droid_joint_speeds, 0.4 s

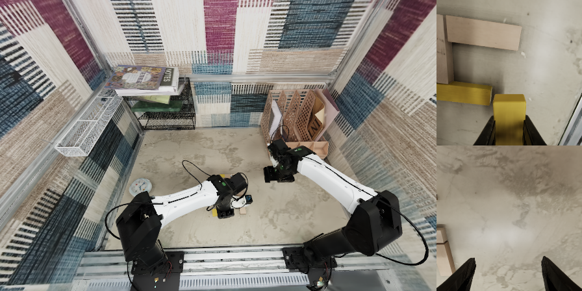R joints 21 89 71 -62 4 21, 296 -208 114, 17 -1 -99, 0 -100 1, 74. L joints -57 98 71 -57 3 26, 175 26 72, 1 -12 -99, -99 -13 1, 29. Camera -43 58 797, 63 -1 -78, -3 -100 -1

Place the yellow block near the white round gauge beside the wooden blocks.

[-0.01, 0.00, 0.01, -0.01, 0.00, -0.01, 0.19, 0.00, 0.08, -0.04, 0.12, 0.01, 0.13, 0.80]
